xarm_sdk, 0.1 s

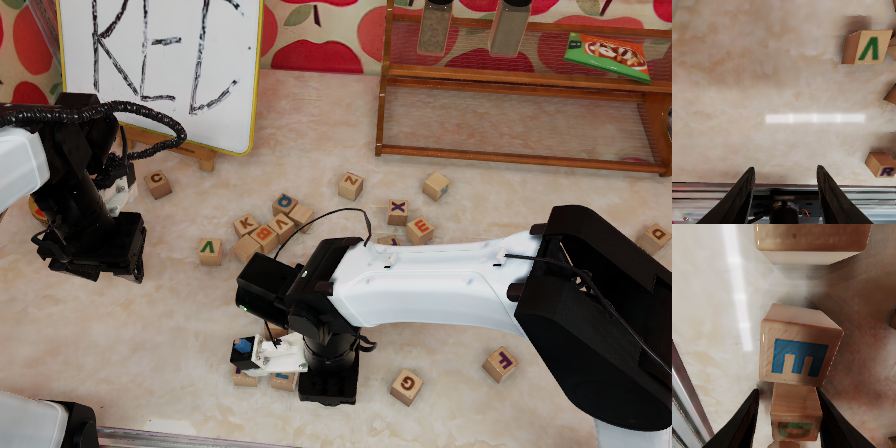R 137 23 13, -2 -1 -100, 100 1 -2, 49. L 223 303 104, 0 0 -100, 0 -100 0, 50. Camera -119 4 712, 58 4 -81, 7 -100 1
right.set_servo_cartesian([137.3, 23.3, 13.4, -179.1, 0.7, 90.6])
right.set_gripper_position(441)
left.set_servo_cartesian([222.6, 303.4, 104.4, 179.9, 0.1, 0.1])
left.set_gripper_position(447)

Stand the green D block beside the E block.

right.set_servo_cartesian([142.0, 24.1, 46.3, -180.3, 0.4, 90.5])
right.set_gripper_position(447)
left.set_servo_cartesian([222.9, 303.4, 104.5, 179.9, 0.1, 0.1])
left.set_gripper_position(446)
